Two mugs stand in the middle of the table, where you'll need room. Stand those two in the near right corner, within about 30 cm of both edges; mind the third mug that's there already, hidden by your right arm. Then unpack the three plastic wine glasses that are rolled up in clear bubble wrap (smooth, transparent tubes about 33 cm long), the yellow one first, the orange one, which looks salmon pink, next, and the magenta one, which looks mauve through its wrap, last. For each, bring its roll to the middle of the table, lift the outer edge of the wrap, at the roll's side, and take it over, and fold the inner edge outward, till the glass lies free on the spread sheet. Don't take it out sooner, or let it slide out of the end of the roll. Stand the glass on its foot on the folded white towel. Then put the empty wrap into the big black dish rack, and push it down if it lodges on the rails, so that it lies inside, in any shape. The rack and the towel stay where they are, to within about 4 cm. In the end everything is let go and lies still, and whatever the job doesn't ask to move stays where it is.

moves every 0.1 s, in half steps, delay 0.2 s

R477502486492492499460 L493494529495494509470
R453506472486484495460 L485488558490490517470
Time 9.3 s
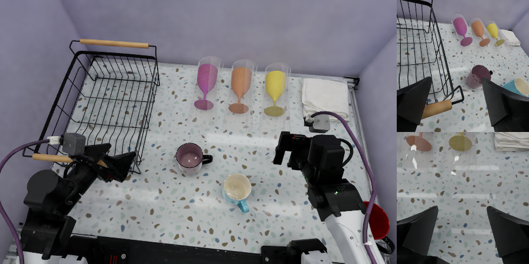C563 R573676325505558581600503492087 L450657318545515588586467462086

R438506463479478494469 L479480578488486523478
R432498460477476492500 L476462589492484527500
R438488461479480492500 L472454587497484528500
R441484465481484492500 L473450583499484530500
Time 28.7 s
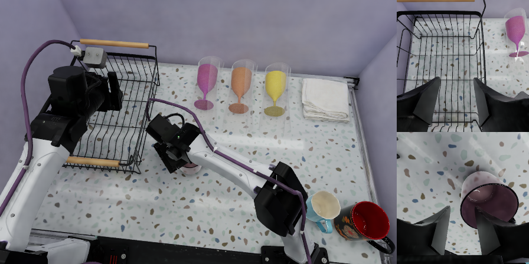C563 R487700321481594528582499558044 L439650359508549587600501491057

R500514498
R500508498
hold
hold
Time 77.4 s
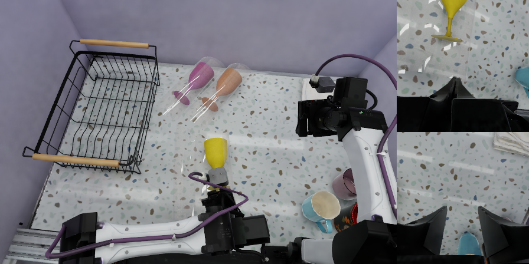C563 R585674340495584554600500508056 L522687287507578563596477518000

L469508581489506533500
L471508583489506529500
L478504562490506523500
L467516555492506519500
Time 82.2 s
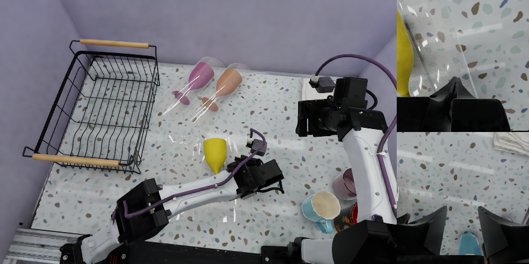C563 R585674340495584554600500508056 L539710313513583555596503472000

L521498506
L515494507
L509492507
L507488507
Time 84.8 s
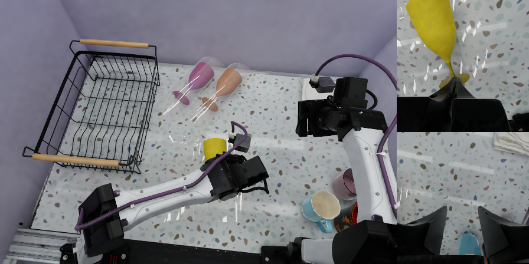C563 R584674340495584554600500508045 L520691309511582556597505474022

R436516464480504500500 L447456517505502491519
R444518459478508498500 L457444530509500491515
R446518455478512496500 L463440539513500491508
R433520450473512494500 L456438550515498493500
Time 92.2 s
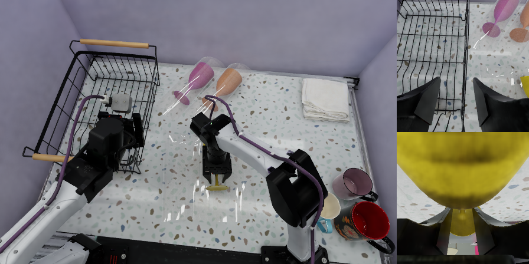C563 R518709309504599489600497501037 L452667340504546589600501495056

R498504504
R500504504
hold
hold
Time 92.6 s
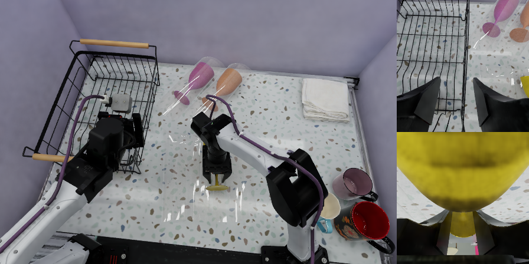C563 R518709309502599488600498501037 L452667340504546589600501495056

hold
hold
R500500500500500498464
R500500500500500498464
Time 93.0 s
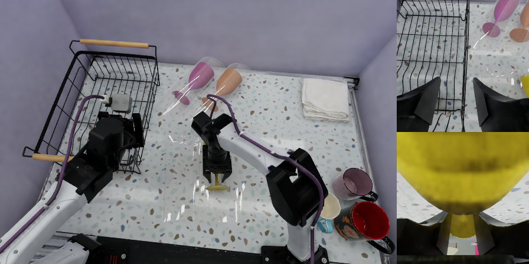C563 R518709309501599488600499501037 L452667340504546589600501495056

R500500500500500498476
R500498500500500500493
R500498500500500500493
R500498500500500500493
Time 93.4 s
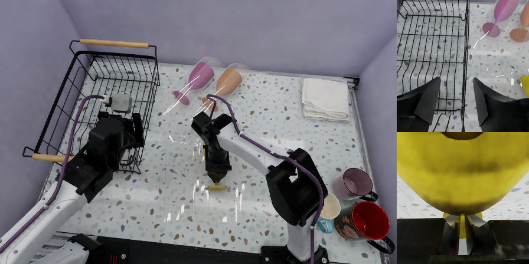C563 R518710309501599488600499501008 L452667340504546589600500495056

R502454504514502497493
R503410508530504495493
R525394530544506496493
R545380554556508497493
R563400571558508497493
R577434573550508493493
R589466574543510490493
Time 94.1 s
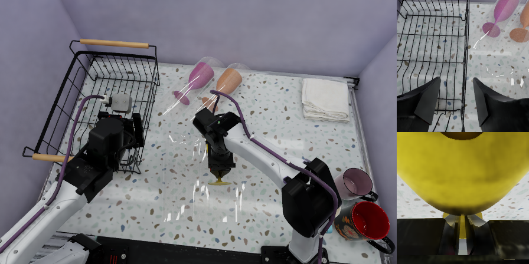C563 R521696313501600507600499500008 L452667340504546589600500495056

R566482558533506491493
R558478563536502495493
R555468571542500498493
R568464580546500498493
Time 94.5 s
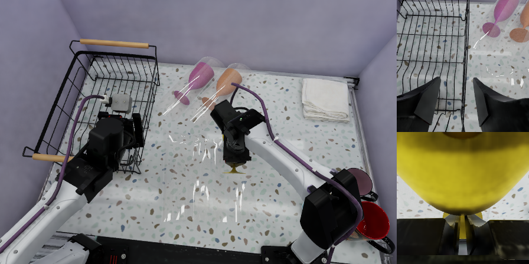C563 R533695320508598518600493494008 L452667340504546589600500495056

R557464571542502498493
R555462573544502498493
R553464575544500496493
R568464582548502496493
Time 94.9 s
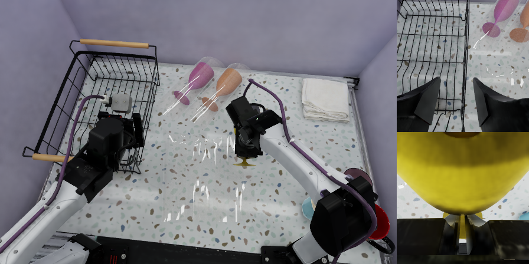C563 R542694327509595530599494492008 L452667340504546589600500495056

R557462573542502496493
R557456577544502496493
R554454581546500496493
R566454586550502495493
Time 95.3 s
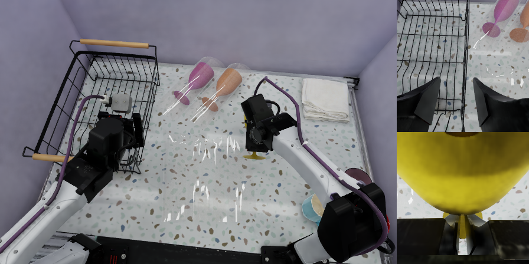C563 R551694334511591540599493490008 L452667340504546589600500495056

R557456573544504496493
R555450577548502496493
R554446583550502495493
R566446590554502495493
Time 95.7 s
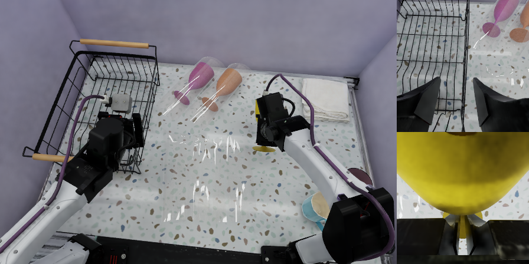C563 R560694342513585551599493488008 L452667340504546589600500495056

R555446577546504498493
R553442579548502498493
R550436584550500497493
R561436591554500497493
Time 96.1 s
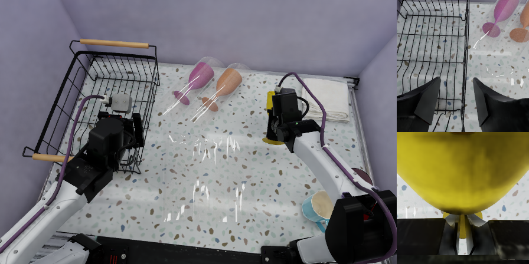C563 R569693349516579559598492484008 L452667340504546589600500495056

R551440576548500498493
R549438580550500495493
R550440582550498495493
R561440591554500495493
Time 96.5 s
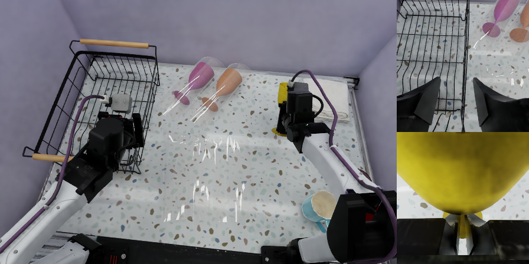C563 R578692356518570569598493482008 L452667340504546589600500495056

R551446576546500496493
R551450576546500496493
R549446580548498496493
R562440589552500495493
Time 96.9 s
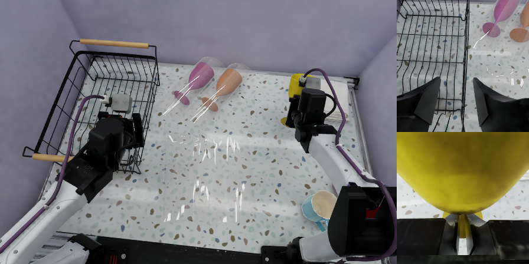C563 R586690364521560577597493479008 L452667340504546589600500495056

R555444573546500494493
R553438573548500494493
R551428578551498491493
R564426587555500491493
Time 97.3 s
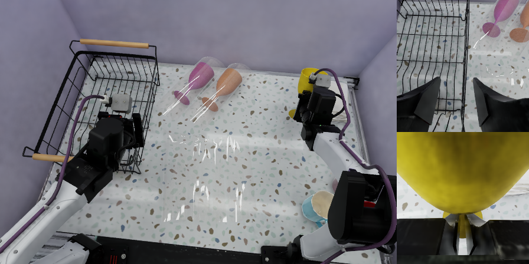C563 R595690371523551583597495476008 L452667340504546589600500495056

R555430571547500492493
R555420577551500491493
R554404585557500491493
R563394601565500488493
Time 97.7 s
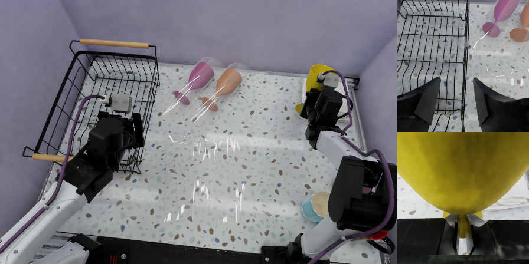C563 R604694377525543587597497474008 L452667340504546589600500495056

R566404608559500489493
R562412611553500489493
R550414608547498490493
R538426605541498490493
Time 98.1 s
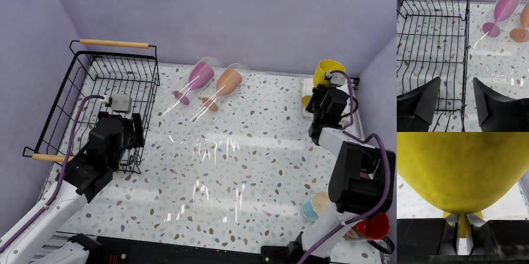C563 R613695388527531591596499472008 L452667340504546589600500495056

R529442600535498491493
R525452594531498491493
R519444571530498493493
R513450553528498493493
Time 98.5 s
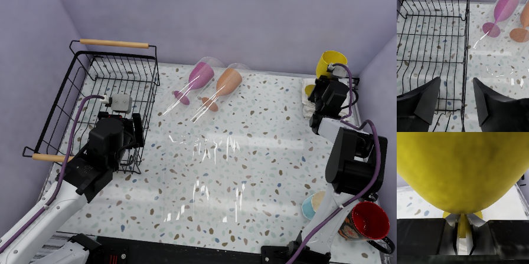C563 R617698401527526593596500472008 L452667340504546589600500495056

R510448541528498493493
R510458539528498493493
R509464535526498494493
R507470528522498494493
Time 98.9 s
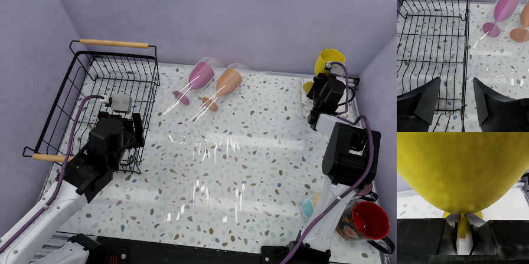C563 R618701406527523594596500473008 L452667340504546589600500495056

R506472522518498494493
R506478518516500497493
R505484516514500497493
R503488514512500497493
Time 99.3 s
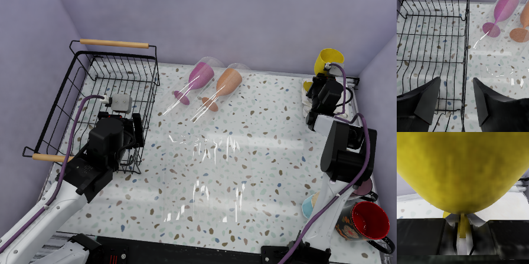C563 R619702408527518595596500473008 L452667340504546589600500495056

R503494512510498497493
R503494512508500497493
R503494510508500497493
R503494510
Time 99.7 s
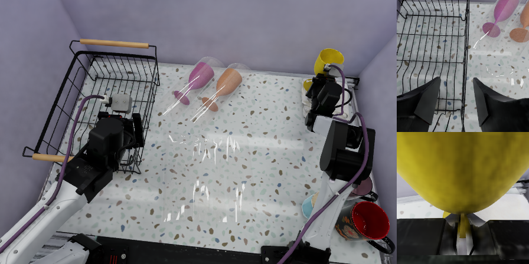C563 R619702408527515595596500473008 L452667340504546589600500495056

R503494508
R503494508
R503494506
R503494506
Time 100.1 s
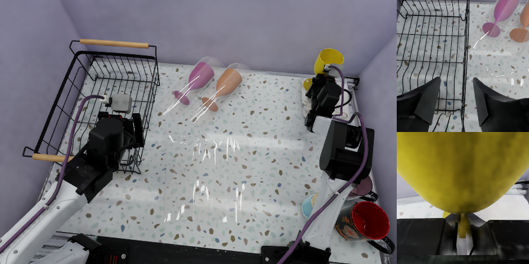C563 R619702409527514595596500473008 L452667340504546589600500495056

R502494504
R500494504
R500494502
R500494502
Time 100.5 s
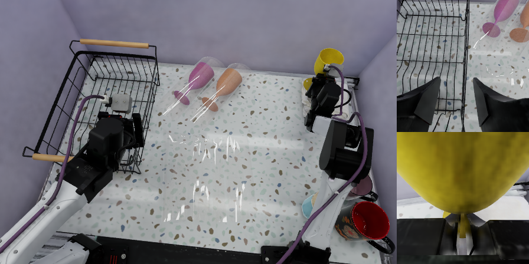C563 R619702409527513595596500473008 L452667340504546589600500495056

R500494500
R500496500
R500496500
R500496500
R500496500
hold
R500496500
R500496500
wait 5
R500498500500500500540
R500496500500500500540
R500498500500500500538
R500496500500500500506
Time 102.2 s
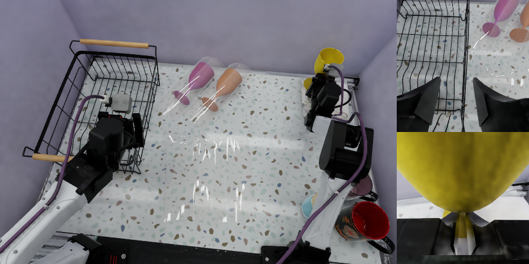C563 R619702409527513595596500473044 L452667340504546589600500495056

hold
hold
hold
hold
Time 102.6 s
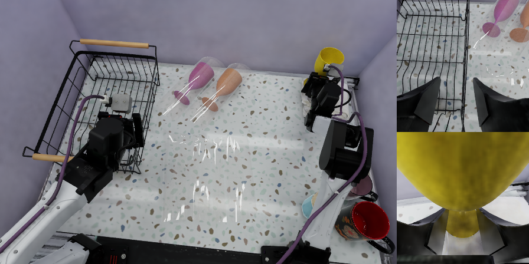C563 R619702409527513595596500473050 L452667340504546589600500495056

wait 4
R497492486 L530498493
R491486471 L557498485502498500500
R488480457 L582496476
R491470463 L563490482504494500500
R488450455508500499500 L551478481506488499500
R485446443510500499500 L546472478508486497500
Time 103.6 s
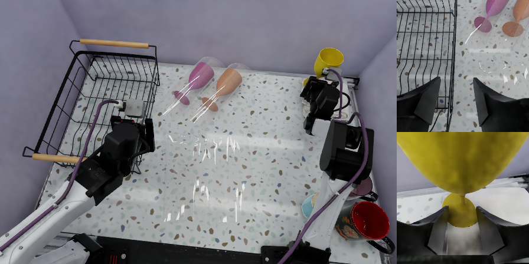C563 R618705404527517595596500473050 L464670336507547588600502491056

R479444428510500499500 L559472468508486497500
R475428426510496497507 L564480452506488497500
R473420426508494497507 L549484443506486499500
R469420425506490497505 L539486438506484499500
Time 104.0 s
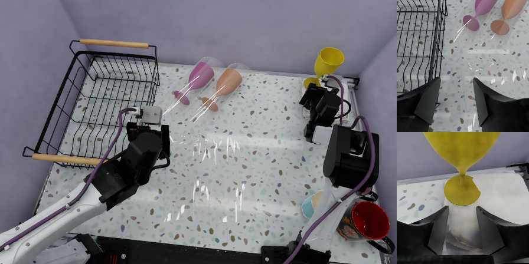C563 R615704394527521594596499473051 L474669331507545589600501492056

R477434448506492497500 L516484458506484499500
R473448446498490498500 L501498468506484499500
R468466439488488499500 L487514473506484501500
R458480417478484502500 L487528465504486502500
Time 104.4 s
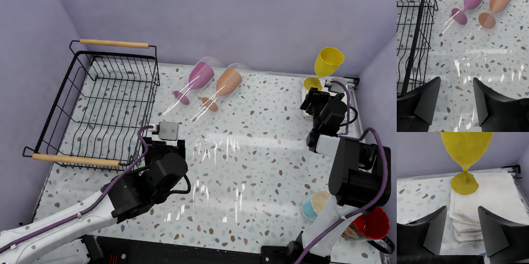C563 R611693386524518596597499476056 L481669323506544590600501493056

R468480435484486501500 L489532467502490504500
R466476437484486501500 L474548474502490504500
R464488431480484502500 L460560484504488504500
R456498412472482503500 L452578482504490504500
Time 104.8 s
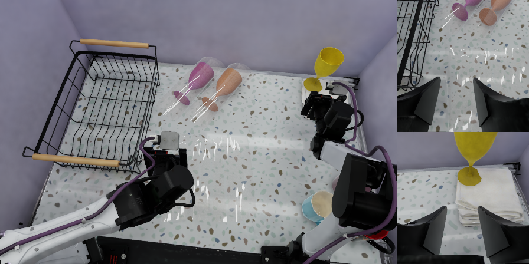C563 R606687377518524595598498482056 L481673318503543590600500497056

R465498429480486502500 L467548489506492499500
R466492431480486502500 L475536492509492493500
R463500427478486502500 L477534494513492491500
R456506412470484503500 L467554489511492493500
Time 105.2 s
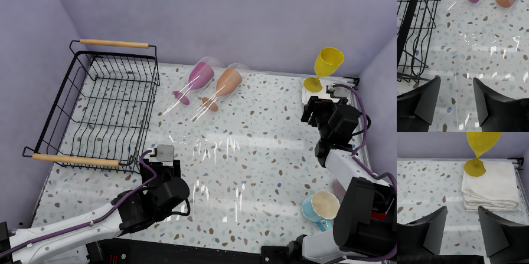C563 R602683367512531594599497489056 L475687315499545589600505499056

R463504427476486502500 L473542490510494495500
R461498427476484502500 L488510499511494493500
R457508422472482505500 L503484506511496491500
R449508408468482505500 L503480506509496493500
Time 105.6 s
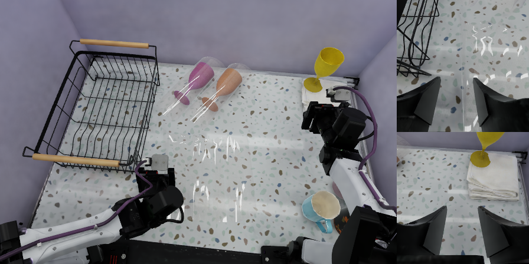C563 R597679357506539592600496495056 L471696313497544590600505501056

R459504427476484504500 L496486502508496497500
R457498428478484504500 L494488501506496499500
R455502426474482504500 L492490501506496499500
R451498420472482505500 L492492501
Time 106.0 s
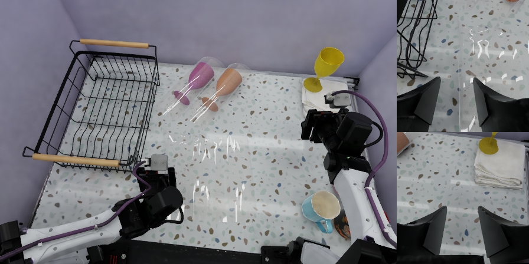C563 R592678347500548588600496501056 L472695314498542591600502501056

R460488435480484502500 L494494501
R463480445484486501500 L496498500
R464482455486486501500
R464486457486486503500
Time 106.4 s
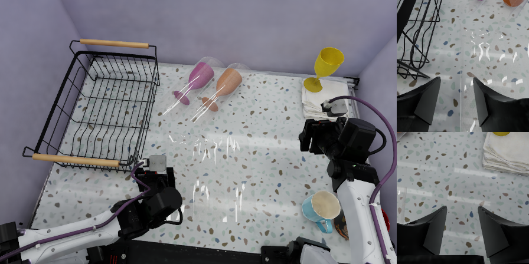C563 R588677336496558582600498506056 L471694314497540592600501503056

R466484463490486503500
R471482470492488503500
R474484476494488503500
R474482482494490503500
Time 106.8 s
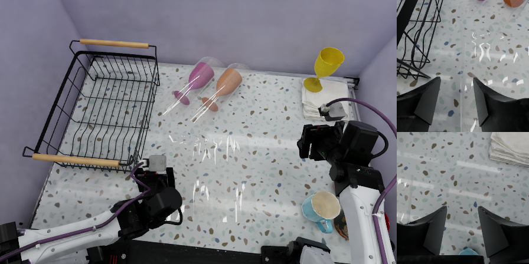C563 R585676330492563577599499511056 L471694314497540592600501503056

R476482484496490502500
R476482484498490502500
R478480484498490502500
R481482490500492502500
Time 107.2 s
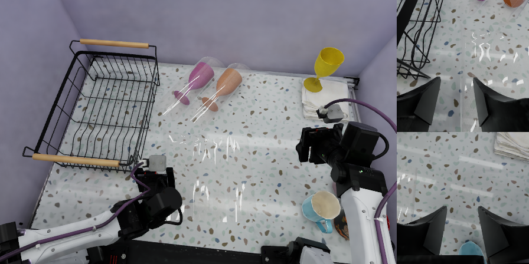C563 R584676327491566575599500513056 L471694314497540592600501503056

R482482496500492502500
R484484499502494502500
R486486501504494500500
R488484503504494500500
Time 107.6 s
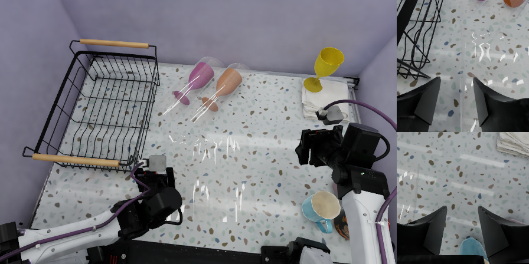C563 R583675325489567573599501514056 L471694314497540592600501503056

R488484505504494502500
R490486505
R492490505
R494496503
